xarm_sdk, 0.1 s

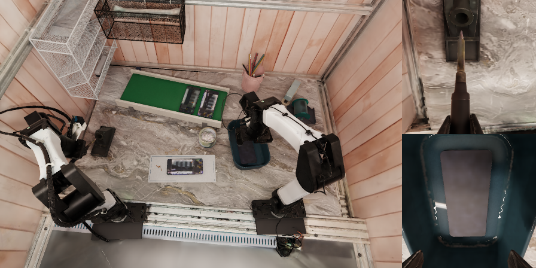R 246 -213 98, -1 0 -100, 7 -100 0, 86. L 204 439 135, 19 -4 -98, -16 -99 1, 19. Camera -151 0 942, 46 -2 -89, -3 -100 0
right.set_servo_cartesian([246.5, -213.1, 98.3, 179.8, 0.8, 3.7])
right.set_gripper_position(786)
left.set_servo_cartesian([203.6, 439.3, 134.5, 179.7, -11.3, -9.1])
left.set_gripper_position(168)

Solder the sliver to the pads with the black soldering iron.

right.set_servo_cartesian([246.5, -213.3, 98.3, 179.8, 0.8, 3.8])
right.set_gripper_position(792)
left.set_servo_cartesian([215.2, 439.7, 124.6, 179.2, -10.9, -8.5])
left.set_gripper_position(0)
